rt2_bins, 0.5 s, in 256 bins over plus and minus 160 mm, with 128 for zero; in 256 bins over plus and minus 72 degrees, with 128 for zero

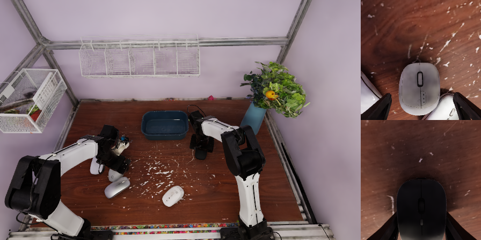R 393 -167 17, 13 -6 -99, -25 -97 2, 57. L 294 227 50, 14 -8 -99, -42 -91 1, 88. Camera -127 -50 886, 63 -1 -77, -2 -100 0

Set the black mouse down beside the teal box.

0 83 197 140 128 128 149 208 128 128 123 128 127 128 0
